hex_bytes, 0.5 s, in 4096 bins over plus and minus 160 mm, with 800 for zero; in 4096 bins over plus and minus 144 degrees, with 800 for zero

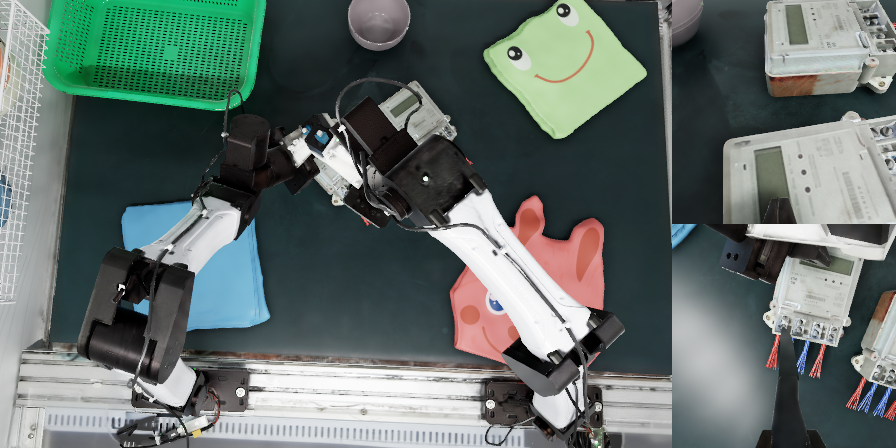R 47 731 155, -17 97 16, 56 -4 83, 18. L -27 877 255, 69 56 45, 54 2 -84, 0. Camera 940, 0 99 13, 100 0 0

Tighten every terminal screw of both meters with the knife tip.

7CC80E8057FE7F9AFEFFF800800800800800800FFF
